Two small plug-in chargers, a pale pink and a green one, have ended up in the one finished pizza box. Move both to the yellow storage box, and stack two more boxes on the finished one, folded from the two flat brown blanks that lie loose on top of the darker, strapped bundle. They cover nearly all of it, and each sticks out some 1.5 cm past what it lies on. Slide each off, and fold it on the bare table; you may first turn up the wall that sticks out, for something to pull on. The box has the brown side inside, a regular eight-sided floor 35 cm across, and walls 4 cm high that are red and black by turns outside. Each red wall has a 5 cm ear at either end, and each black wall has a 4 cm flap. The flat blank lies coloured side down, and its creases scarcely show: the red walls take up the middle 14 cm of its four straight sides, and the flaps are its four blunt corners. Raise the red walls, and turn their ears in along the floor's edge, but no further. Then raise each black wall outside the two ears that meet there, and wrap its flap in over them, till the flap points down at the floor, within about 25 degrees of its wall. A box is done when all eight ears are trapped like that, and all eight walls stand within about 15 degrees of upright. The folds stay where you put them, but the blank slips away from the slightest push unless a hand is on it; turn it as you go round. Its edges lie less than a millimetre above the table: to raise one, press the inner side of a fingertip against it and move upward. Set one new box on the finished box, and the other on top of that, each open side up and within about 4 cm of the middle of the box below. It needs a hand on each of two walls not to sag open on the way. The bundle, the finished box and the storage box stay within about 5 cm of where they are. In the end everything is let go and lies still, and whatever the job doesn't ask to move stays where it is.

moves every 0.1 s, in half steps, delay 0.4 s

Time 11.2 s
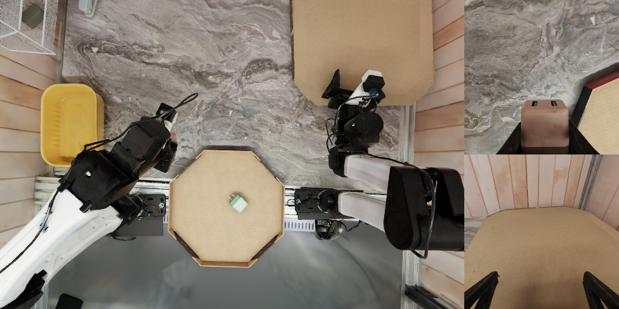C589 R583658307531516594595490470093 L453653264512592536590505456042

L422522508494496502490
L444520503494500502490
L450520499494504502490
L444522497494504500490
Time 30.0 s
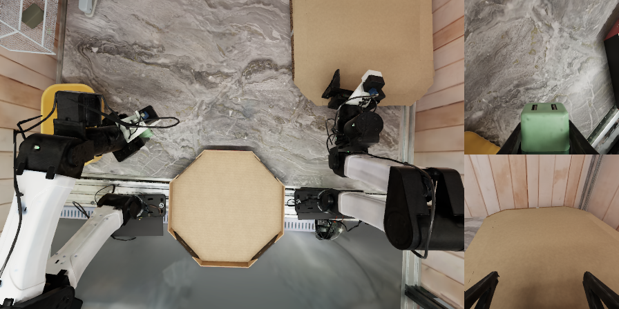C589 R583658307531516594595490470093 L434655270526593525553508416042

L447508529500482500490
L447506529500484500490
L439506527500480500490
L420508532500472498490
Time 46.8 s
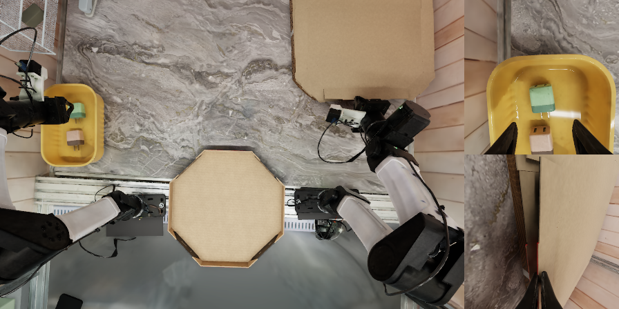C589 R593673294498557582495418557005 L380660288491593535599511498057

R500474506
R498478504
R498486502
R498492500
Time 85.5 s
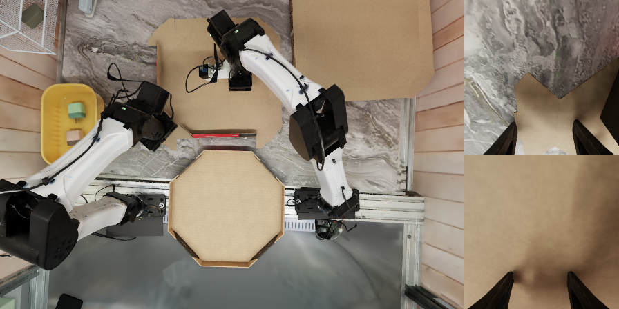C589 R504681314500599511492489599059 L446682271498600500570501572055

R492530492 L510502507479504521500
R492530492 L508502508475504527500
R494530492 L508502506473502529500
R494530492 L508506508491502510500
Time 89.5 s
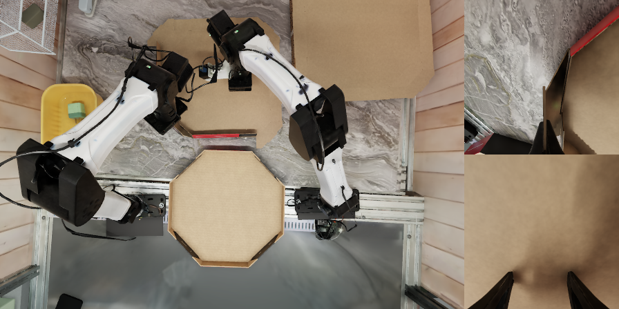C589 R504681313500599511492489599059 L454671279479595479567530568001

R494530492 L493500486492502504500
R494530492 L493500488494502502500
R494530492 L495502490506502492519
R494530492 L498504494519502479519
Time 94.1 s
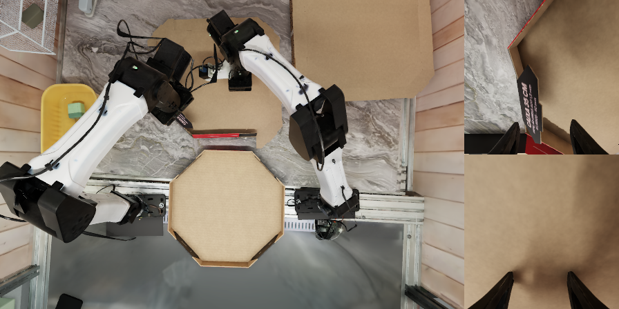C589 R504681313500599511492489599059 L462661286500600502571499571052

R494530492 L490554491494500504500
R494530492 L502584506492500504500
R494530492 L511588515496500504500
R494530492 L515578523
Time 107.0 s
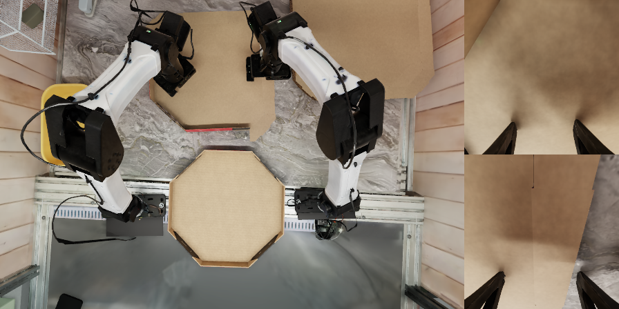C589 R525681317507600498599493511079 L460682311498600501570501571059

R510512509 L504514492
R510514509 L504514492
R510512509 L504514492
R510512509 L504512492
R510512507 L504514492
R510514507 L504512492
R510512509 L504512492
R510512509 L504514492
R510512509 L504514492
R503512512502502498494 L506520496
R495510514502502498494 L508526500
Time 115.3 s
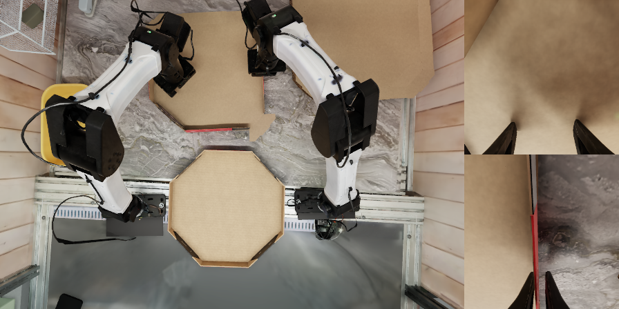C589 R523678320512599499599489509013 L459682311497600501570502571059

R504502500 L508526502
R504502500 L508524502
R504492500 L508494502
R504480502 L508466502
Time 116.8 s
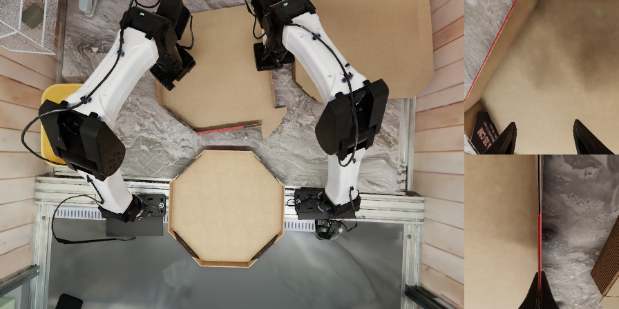C589 R529673324512599501597488521001 L461670311497600497570504571059

R512532505494492500499 L500468506508500498500
R506536504494494500499 L498478504
R500540500494496500499 L498492500
R494544496494496500499 L498504500
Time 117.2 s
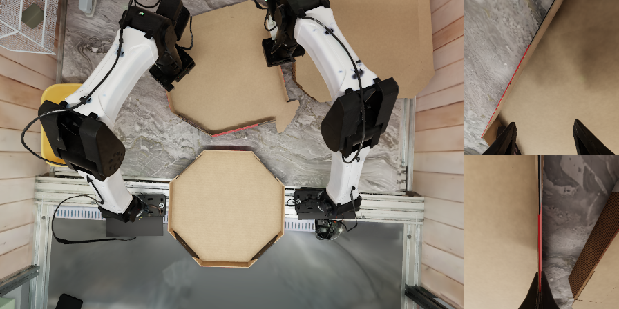C589 R533672326511599504595488530001 L461668311497600497570504571059

R492546494 L498510498
R492548494494498500499 L498510498
R496546494494498500499 L498510500
R496544494494498500537 L498510498
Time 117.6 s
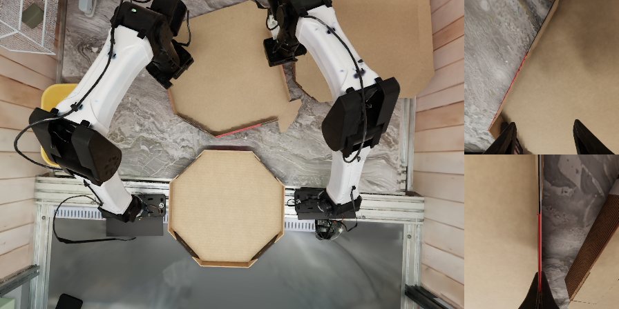C589 R534672327511599504594488531001 L461664311499600501570500571059

R496542494494498500537 L498510500
R496540494494498500525 L498510500
R496540492492498500500 L498510500
R496536492492498500500 L498510500
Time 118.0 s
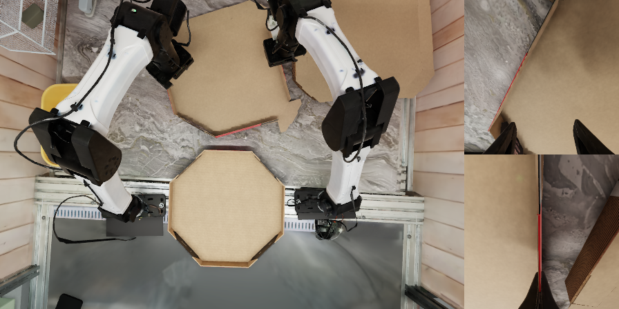C589 R534673327511599504594488531012 L461664311499600501570500571059

R496528494494500500500 L498508500
R496514496 L498506502
R496502498 L500506502
R496496500 L500506502
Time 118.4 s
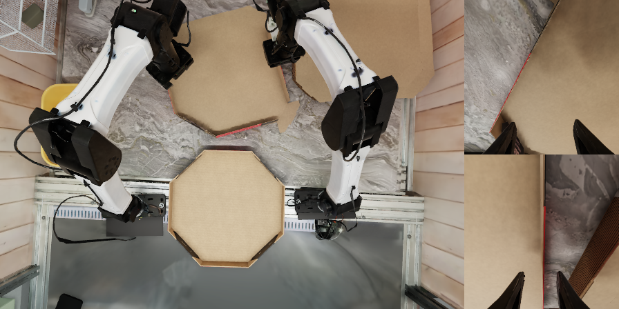C589 R534676327512599503594488531037 L461665311498600500570501571059

R498496500 L498506502
R498498498 L498504500
hold
hold
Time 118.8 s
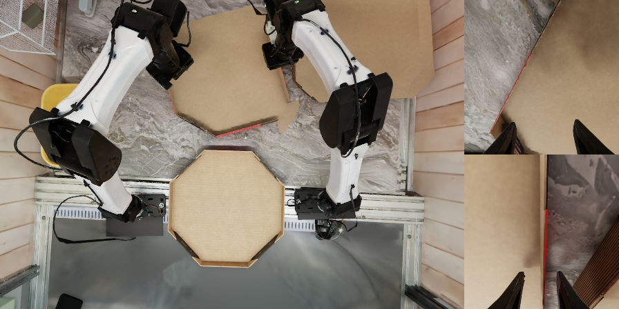C589 R534678326512599502594488531037 L461665311499600500570501571059

hold
hold
hold
R500466500500510500500 L511500517
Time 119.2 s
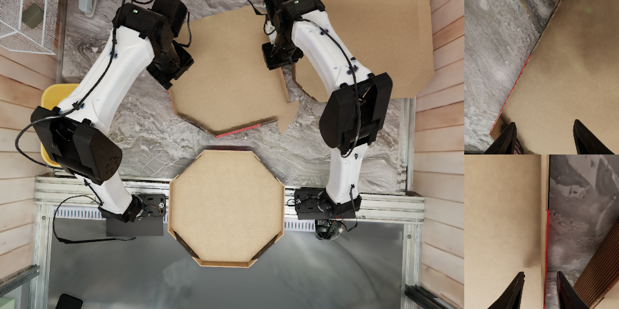C589 R534678326512599502594488532037 L461665311498600500570501571059

R500436500500520500500 L520502535
R500418502502524502500 L526500547
R500404502504528502500 L530496547
R504400494504532502500 L532492542
R504400492504532502500 L530488537
R519424473502532502463 L521522515
R532450452498530500463 L508552494494500502500
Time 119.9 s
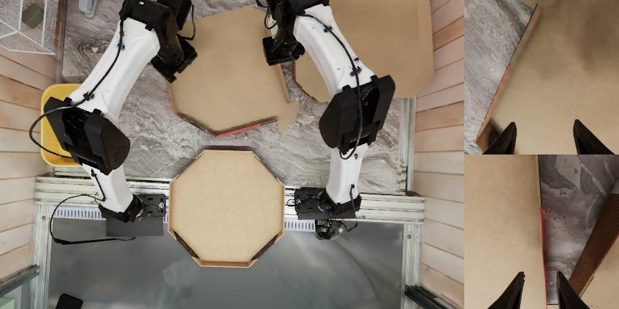C589 R533671327511599502597489523037 L464667319498600501570501571059

R545470436496530498483 L503576486494500502500
R538474456500526500500 L508560500
R542478464506528502500 L513532511506500498500
R550482463510534501500 L515514515508500498500
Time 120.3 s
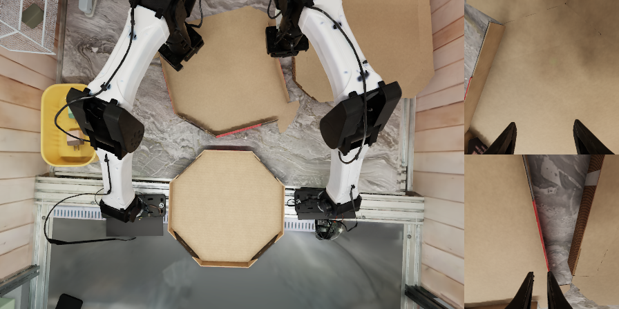C589 R535662324512599499599489510000 L467671323498600499571502571059

R552484459510534501500 L513508511506500498500
R552480459512536501500 L510512503
R552482461514536501500 L508514502
R550486461512532501500 L508514500
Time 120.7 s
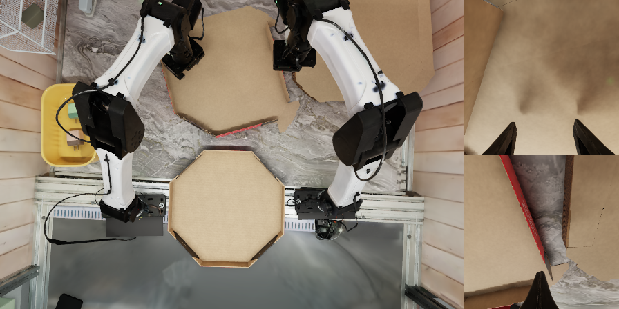C589 R540663314513599493599487499000 L467679323497600498571503571059

R535508482512534501500 L508514500
R518524505512534501500 L508514500
R507536518512532501500 L508514500
R505524520510526501500 L508510500
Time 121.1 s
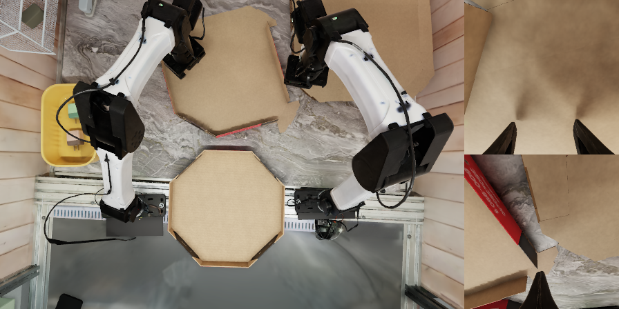C589 R548663303512599491598486484000 L467680323498600499571502571059

R505520520510524499500 L508510498
R507520518508520500500 L508510498
R509524512504520500500 L508508498
R508524510502518498500 L508508498
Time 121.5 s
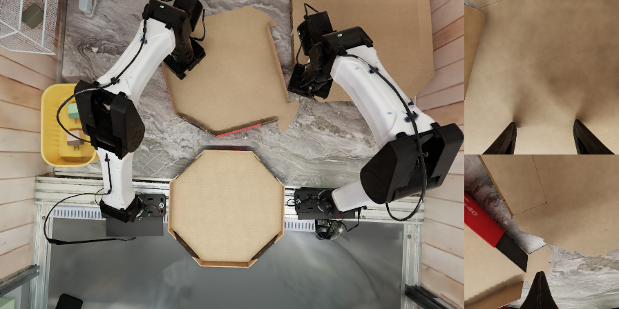C589 R550668301511599492595487471000 L467681323498600500571502571059

R508522510502516498500 L508510498
R510524509502516498500 L508510498
R510524505502514498500 L508512498
R510522507502514498500 L508512498
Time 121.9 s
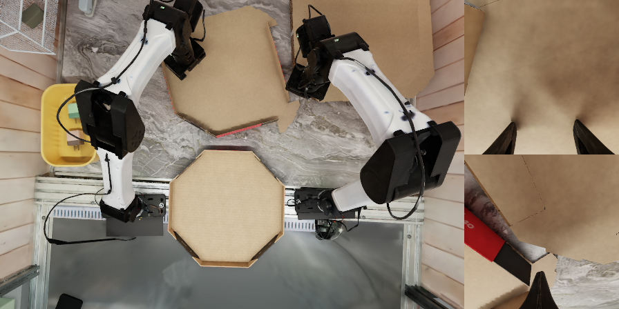C589 R550671302510599494592489463000 L467682323498600500571502571059

R510516507502510498500 L506512498
R510510507502508498500 L506512498
R510506507500506498500 L506512498
R510504505500506498500 L508512498
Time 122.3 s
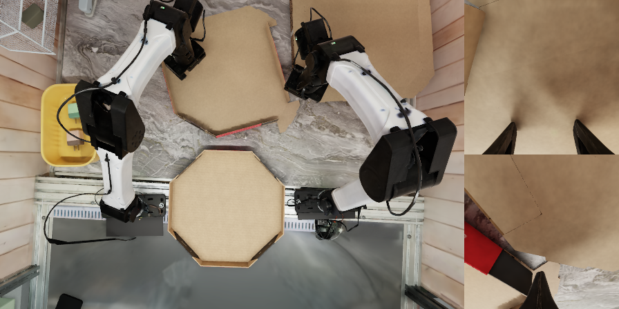C589 R550674302509599493590489458000 L467682323497600500570502571059

R510504505 L508512498
R510502505 L506512498
R510502505 L506512500
R508500506 L506512498
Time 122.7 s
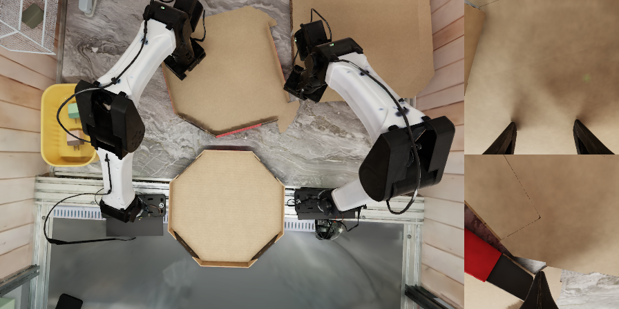C589 R550675303509599494590489457000 L467682323497600500570502571059

R504500504 L508512498
R502498504 L506512498
R502498504 L506512498
R502498504 L508512498
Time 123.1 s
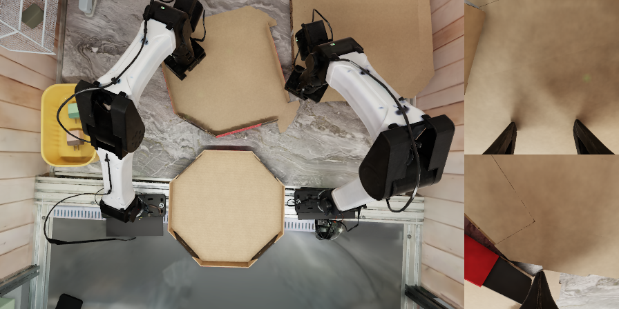C589 R551675303509599493589489455000 L467682323497600500570502571059

R502498504 L508512498
R500498504 L506512498
L506512498
L506512498
L506512498
L506512498
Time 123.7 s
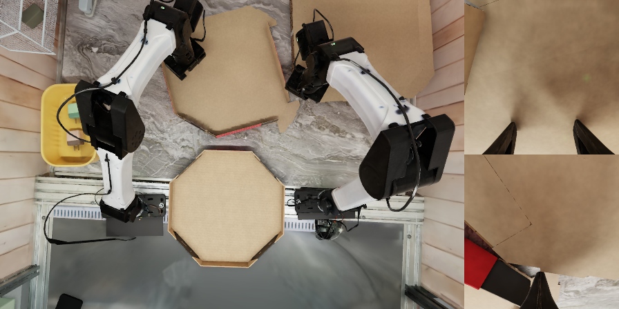C589 R551675303510599493588488455000 L467682323497600500570502571059

L506512498
L508512498
L506512498
R470502496 L506520498
R442506493 L506528498
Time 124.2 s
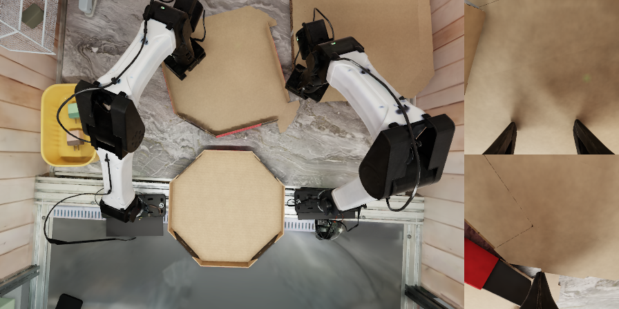C589 R551675303510599493588488455000 L467682323497600500570502571059

R440506493 L508528496
R431504483 L508528498
R433498479 L508528496
R445496481 L508528496
R453496480 L506528496
R477500485 L506528496
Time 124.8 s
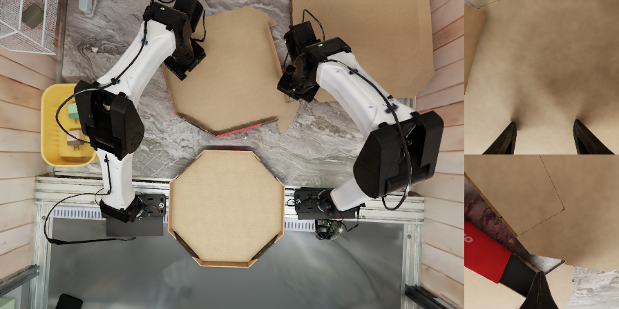C589 R543676303510599494589488456000 L467682323497600501570502571059

R489500487 L506528496
R495500488 L506528496
R495500486 L506528496
R519490471 L506528496
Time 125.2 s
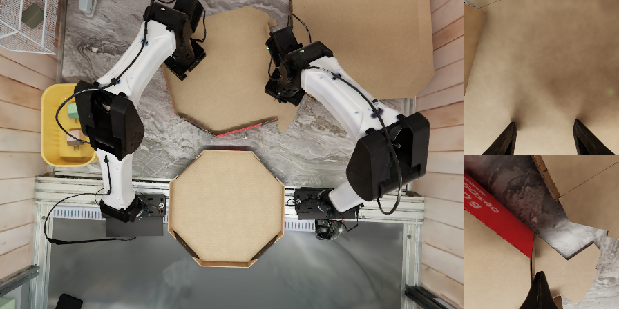C589 R536675301510599495589489455000 L467682323497600501570502571059

R542480456 L506528496
R563470443 L506528496
R550466457 L506528496
R539472448 L506528496
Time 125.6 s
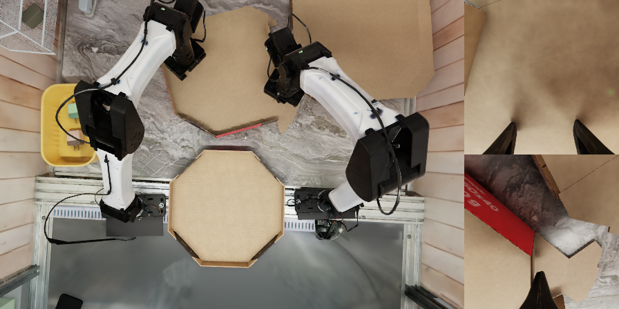C589 R536676301510599494588488454000 L467682323497600501570502571059

R530488426500494500500 L506528496
R533498404496494500500 L506528496
R505494408 L506528496
R476492417 L506528496
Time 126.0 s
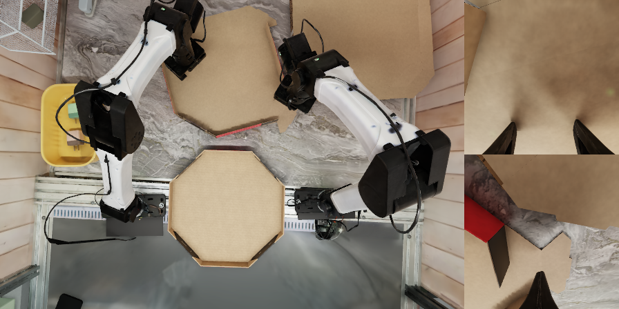C589 R543672295510599495587489452000 L467682323497600501570502571059

R454494418 L506528496
R463498438 L506528496
R459510450 L506528496
R450522457502506500500 L506528496
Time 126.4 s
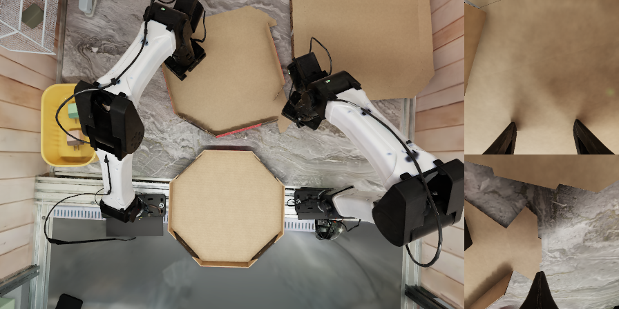C589 R546672281511599493588487455000 L467682323497600501570502571059

R440530455 L506528496
R450528495 L506528496
R468526540498508500500 L506528496
R478518573500508500500 L506528496
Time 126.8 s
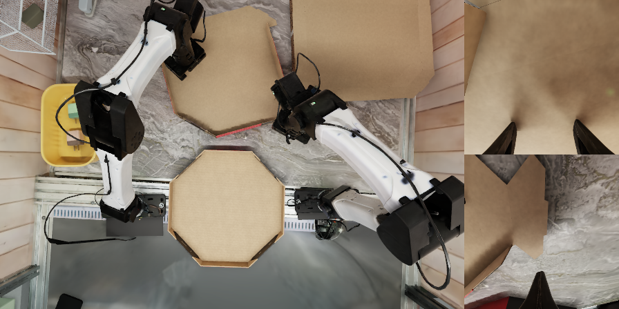C589 R539672273510599494589488456000 L467682323497600501570502571059

R481504565504504504500 L506528496
R483498559 L506528496
R487498555 L506528496
R491496551 L506528496
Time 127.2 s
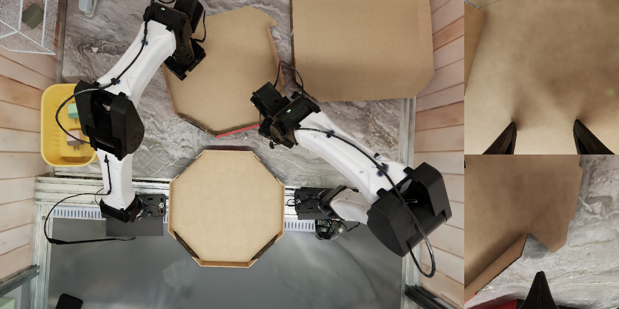C589 R531677276512599492588486455000 L467682323497600501570502571059

R498492536 L506528496
R507490510496496498500 L506528496
R508490498496496498500 L506528496
R509496490494496496500 L506528496
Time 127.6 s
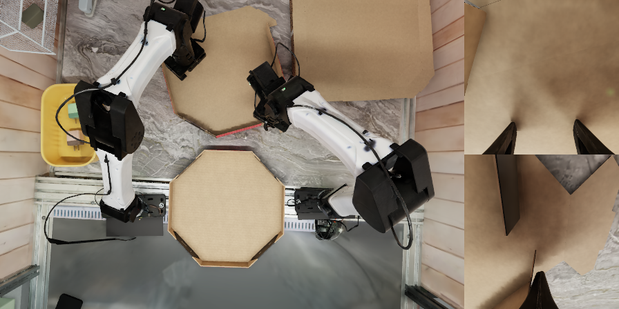C589 R528677287509599495588489453000 L467682323497600501570502571059

R511498489494496496500 L506528496
R535488482496496500500 L506528496
R561480477498498504500 L506528496
R578472468500498506500 L506528496
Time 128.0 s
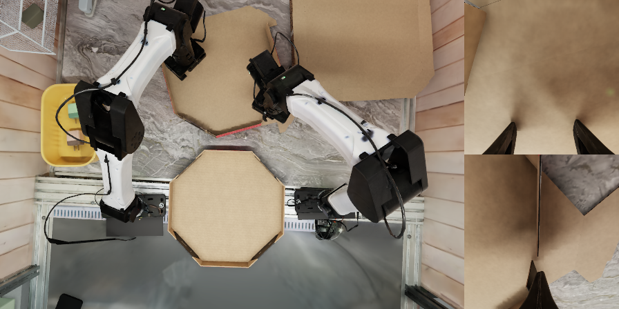C589 R528676290509599496588490454000 L467682323497600501570502571059

R571482476502496508540 L506528496
R551498487502492508540 L506528496
R534514490500492508530 L506528496
R514524493500492506537 L506528496
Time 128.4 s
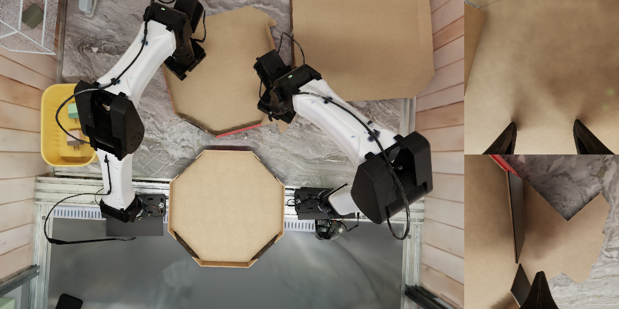C589 R536675288510599494587489452000 L467682323497600501570502571059

R500522496500492506535 L506528496
R492516498502492506518 L506528496
R494520494500494506500 L506528496
R497526488496496504500 L506528496
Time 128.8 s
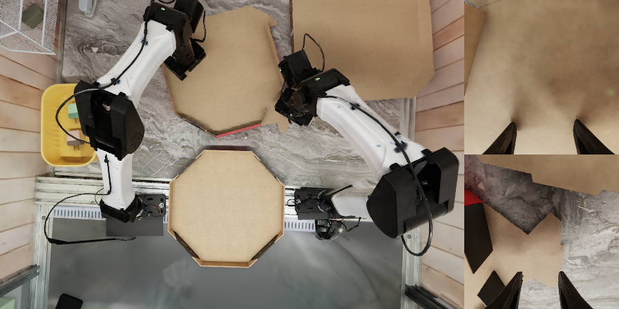C589 R544675288508600495587491452057 L467682323497600501570502571059

R497528484496496502500 L506528496
R497528486 L506528496
R499528486 L506528496
R499526488 L506528496
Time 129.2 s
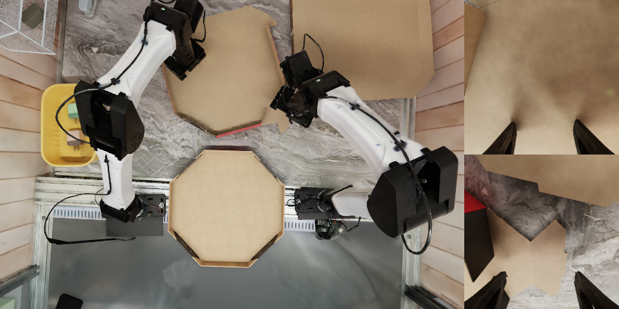C589 R543677289507600498588493453075 L467682323497600501570502571059

R499520486 L506528496
R499514486 L506528496
R499510486 L506528496
R499510484496498502500 L506528496
